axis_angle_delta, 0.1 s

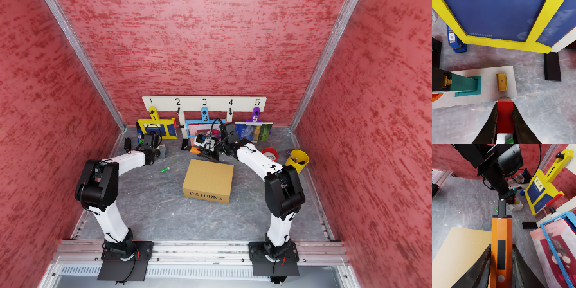R 379 11 205, 19 84 -52, 98 -10 19, 28. L 470 258 75, 65 8 -76, 13 -99 0, 20. Camera -125 -63 881, 63 0 -77, 1 -100 0

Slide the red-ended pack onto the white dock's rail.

right position: 0.0 0.0 0.0; rotation: -0.87 0.22 0.43 0.1; gripper: 0.0
left position: 0.2 0.2 -0.3; rotation: -0.13 0.32 0.94 0.4; gripper: 0.0
